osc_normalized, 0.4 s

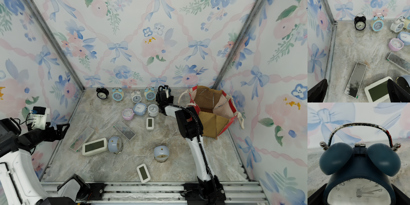R 632 -143 36, 88 -16 -44, -18 -98 0, 88. L 244 410 261, 80 -6 -59, -7 -100 0, 92. Camera -46 -48 796, 63 0 -78, 0 -100 0

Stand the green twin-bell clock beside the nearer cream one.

[0.003, 0.003, 0.001, 0.000, 0.000, 0.000, -0.42, 0.000, 0.000, 0.000, 0.000, 0.000, 0.000, -1.00]
